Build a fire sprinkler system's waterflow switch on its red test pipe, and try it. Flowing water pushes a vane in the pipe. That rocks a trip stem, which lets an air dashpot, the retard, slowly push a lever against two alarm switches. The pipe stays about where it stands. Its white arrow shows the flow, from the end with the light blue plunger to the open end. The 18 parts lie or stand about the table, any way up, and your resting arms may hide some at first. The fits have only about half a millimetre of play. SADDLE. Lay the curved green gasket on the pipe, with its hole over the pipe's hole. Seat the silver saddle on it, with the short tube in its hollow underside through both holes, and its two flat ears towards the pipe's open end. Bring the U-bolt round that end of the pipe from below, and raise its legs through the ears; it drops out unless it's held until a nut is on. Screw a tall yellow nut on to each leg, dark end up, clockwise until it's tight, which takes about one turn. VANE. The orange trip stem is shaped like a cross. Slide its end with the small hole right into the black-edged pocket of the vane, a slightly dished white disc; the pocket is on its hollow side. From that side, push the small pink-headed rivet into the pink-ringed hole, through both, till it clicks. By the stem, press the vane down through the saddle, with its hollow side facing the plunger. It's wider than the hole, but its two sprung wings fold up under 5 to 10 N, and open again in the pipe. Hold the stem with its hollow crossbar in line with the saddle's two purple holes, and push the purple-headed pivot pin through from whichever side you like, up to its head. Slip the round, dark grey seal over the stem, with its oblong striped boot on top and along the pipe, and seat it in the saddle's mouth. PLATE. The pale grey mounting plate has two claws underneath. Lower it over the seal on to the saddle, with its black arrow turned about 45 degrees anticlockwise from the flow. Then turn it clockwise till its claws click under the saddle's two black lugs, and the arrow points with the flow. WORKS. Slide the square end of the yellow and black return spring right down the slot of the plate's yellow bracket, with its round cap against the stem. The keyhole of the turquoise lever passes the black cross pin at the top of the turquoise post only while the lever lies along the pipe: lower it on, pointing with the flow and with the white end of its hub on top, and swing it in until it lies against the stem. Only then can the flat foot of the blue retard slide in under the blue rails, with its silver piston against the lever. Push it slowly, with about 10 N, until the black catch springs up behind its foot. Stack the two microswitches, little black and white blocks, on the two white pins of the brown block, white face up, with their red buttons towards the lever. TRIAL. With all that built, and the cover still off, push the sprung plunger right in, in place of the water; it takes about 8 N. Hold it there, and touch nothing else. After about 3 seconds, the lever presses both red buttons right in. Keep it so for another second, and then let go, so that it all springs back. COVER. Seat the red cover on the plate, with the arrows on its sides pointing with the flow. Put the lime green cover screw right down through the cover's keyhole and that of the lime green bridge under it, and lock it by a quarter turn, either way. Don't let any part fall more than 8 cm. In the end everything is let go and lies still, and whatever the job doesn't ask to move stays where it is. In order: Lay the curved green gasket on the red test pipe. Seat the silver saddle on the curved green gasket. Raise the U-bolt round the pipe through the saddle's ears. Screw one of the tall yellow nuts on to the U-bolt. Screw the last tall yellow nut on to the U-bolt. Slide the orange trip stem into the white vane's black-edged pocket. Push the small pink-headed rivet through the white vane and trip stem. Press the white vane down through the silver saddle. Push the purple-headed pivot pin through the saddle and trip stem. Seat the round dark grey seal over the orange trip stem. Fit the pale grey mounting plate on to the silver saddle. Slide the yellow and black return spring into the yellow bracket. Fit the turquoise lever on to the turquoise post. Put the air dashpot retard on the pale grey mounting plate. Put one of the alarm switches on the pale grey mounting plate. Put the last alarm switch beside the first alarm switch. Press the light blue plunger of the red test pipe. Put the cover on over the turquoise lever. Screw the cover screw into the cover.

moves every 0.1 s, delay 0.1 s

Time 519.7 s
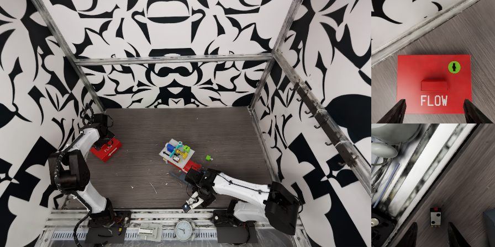C551 R512719304492599491442503581037 L367708382459587526555501583071

R497514507502500503500
R494511507502499504500
R494509507502498504500
R495509507502498504500
R495507506502498504500
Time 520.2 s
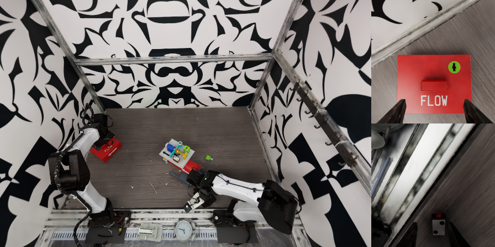C551 R514725305493599491443504582037 L367708382459587526555501583071

R495506505502498503500
R494506505502498503500
R495507505502498503500
R496505504502498503500
R496502504502498503500
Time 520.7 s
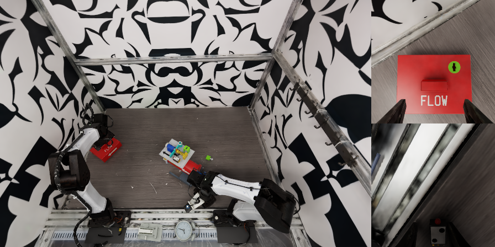C551 R514728305492599491443503582037 L367708382459587526555501583071

R495500504502498503500
R495500504501498503500
R495500504501498503500
R495500504501498503500
R496500503501498502463
R497500502501499501463
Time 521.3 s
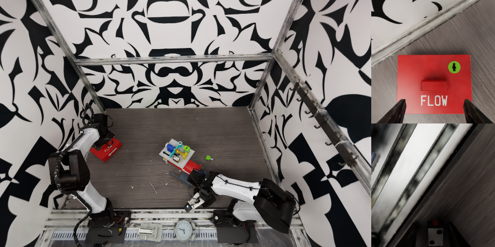C551 R514728306490599492442501582028 L367708382459587526555501583071

R499499500500500500482
R499499500500500500482
R500499500500500500482
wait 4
R499493499
R497486498
R494470498
R490454499
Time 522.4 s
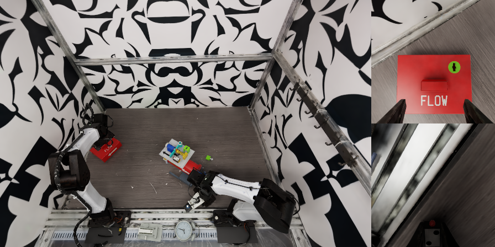C551 R513727306491599492441501581019 L367708382459587526555501583071

R486439502
R487433504
R488432508498510496490
R489435511497517495490
R488440516496526494490
